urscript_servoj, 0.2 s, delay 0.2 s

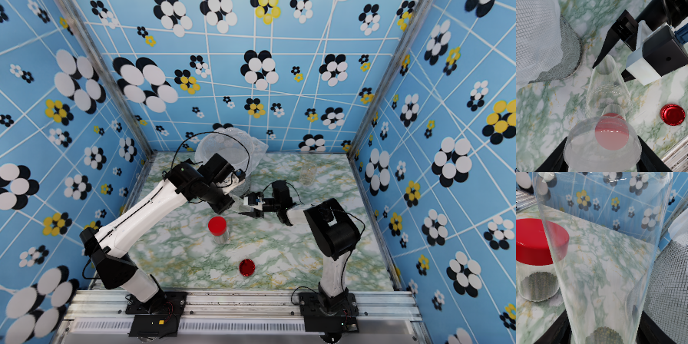R joints 26 109 50 35 -57 -42, 333 14 117, 9 97 -22, 94 -1 35, 55. L joints -44 94 102 -76 -6 8, 278 65 251, 34 -18 -92, -75 -65 -15, 57. Camera -112 -57 887, 63 0 -78, 1 -100 0
servoj([0.4624, 1.9062, 0.8761, 0.6169, -0.9863, -0.7317]) # right
rq_move(103) # right
servoj([-0.7687, 1.6356, 1.7854, -1.3184, -0.1061, 0.1414]) # left
rq_move(98) # left

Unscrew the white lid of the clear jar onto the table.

rq_move(155) # right
servoj([-0.7728, 1.6300, 1.7803, -1.3091, -0.1105, 0.1355]) # left
rq_move(152) # left
